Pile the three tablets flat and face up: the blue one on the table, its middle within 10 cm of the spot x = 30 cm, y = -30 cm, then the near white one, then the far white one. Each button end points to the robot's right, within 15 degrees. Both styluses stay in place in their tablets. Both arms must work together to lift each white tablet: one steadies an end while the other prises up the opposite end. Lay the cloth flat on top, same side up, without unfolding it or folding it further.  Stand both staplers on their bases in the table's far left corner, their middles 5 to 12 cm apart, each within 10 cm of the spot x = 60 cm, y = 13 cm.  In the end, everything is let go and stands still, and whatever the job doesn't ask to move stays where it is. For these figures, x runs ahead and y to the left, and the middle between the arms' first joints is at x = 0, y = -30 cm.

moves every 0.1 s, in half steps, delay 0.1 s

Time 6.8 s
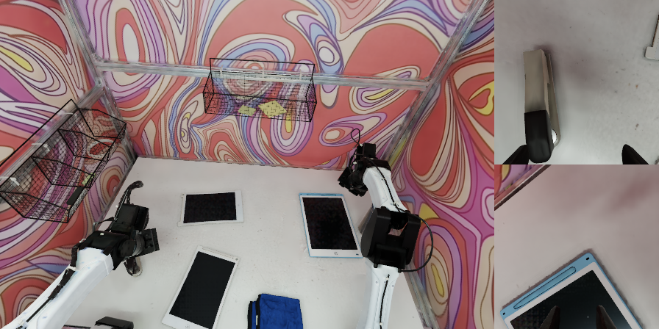C545 R604694411506590544578523442027 L417687345480587545593502537068

R514574512496496508500 L444546518507486500495
R498560501497494507500 L454542515504492499500
R493550505501494504500 L463542514503496498500
R494550502501494504500 L474538511
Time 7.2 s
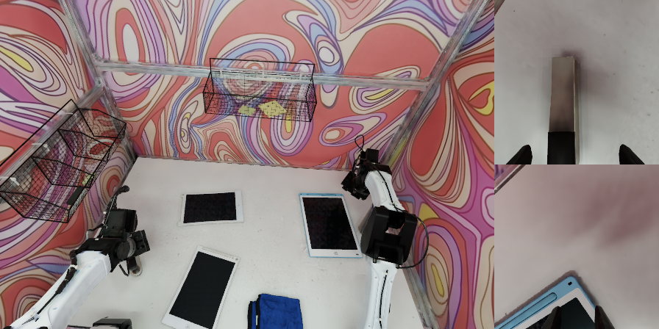C545 R607701412505591542577523441027 L409693346475586545589502546064

R495544503502494503500 L478538511502500499500
R495536503502494503500 L490528507
R495526503501494502500 L496520505
R497516502 L500512503
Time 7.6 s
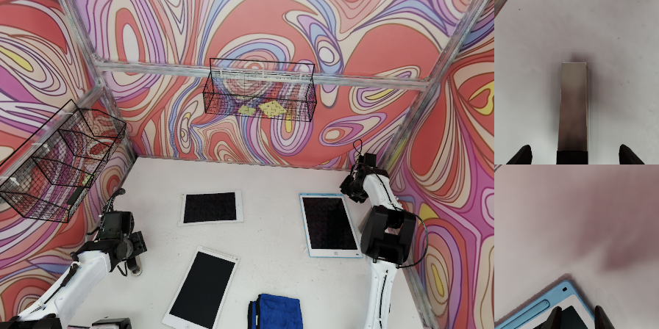C545 R607705412505590542577524441027 L406696347474585545588501547064

R496516501 L500514500
R494518499 L500514497
R493518497500496503500 L499516496
R495518496 L499514496
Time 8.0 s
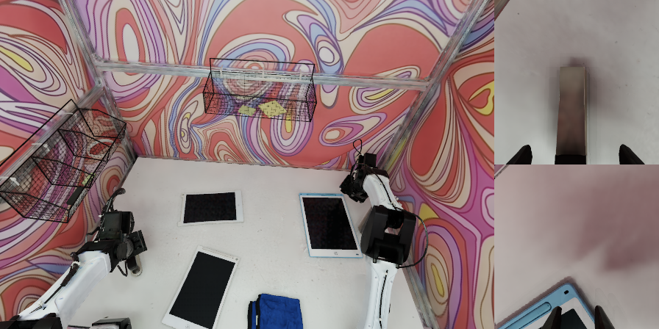C545 R607706413505590543578524442027 L406696347474585546588501547064

R496514498 L500508497
L501504502
hold
hold
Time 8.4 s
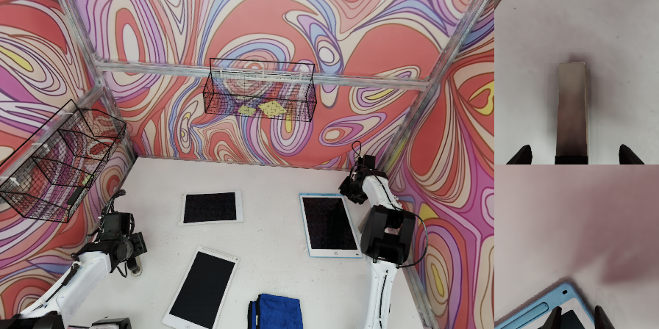C545 R606707412503590543578525443027 L406698347476586545589501546064

hold
hold
R502502506498498501500 L492522506
R503500515 L485546513500502500500
R501508512 L484562516
